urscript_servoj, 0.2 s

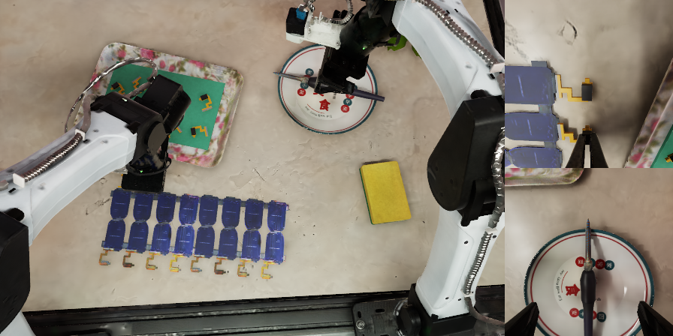R joints 5 126 109 -65 -18 -63, 452 -211 95, 10 32 -94, 93 -36 -2, 92. L joints -33 117 78 -56 -6 -113, 302 128 19, 0 13 -99, 98 -18 -2, 7. Camera 92 -29 750, 27 -4 -96, -11 -99 2
servoj([0.0930, 2.1992, 1.8981, -1.1353, -0.3173, -1.0944]) # right
rq_move(2) # right
servoj([-0.5783, 2.0364, 1.3604, -0.9690, -0.0967, -1.9779]) # left
rq_move(235) # left

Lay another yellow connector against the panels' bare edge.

rq_move(1) # right
servoj([-0.5787, 2.0340, 1.3539, -0.9611, -0.0948, -1.9774]) # left
rq_move(255) # left
